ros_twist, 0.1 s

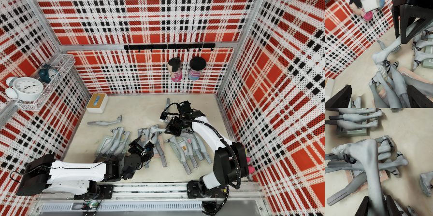R 290 -103 168, 14 65 -75, 96 -28 -7, 27. L 205 15 188, 90 -35 -25, -43 -72 -54, 79. Camera -128 -83 876, 64 1 -77, -1 -100 -2

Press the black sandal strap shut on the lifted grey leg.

right_twist: {linear: {x: 0.004, y: 0.002, z: 0.003}, angular: {x: 0.00, y: 0.00, z: 0.00}}
right_gripper: {position: 0.006}
left_twist: {linear: {x: 0.000, y: 0.000, z: -0.003}, angular: {x: -0.01, y: -0.01, z: 0.02}}
left_gripper: {position: 0.080}
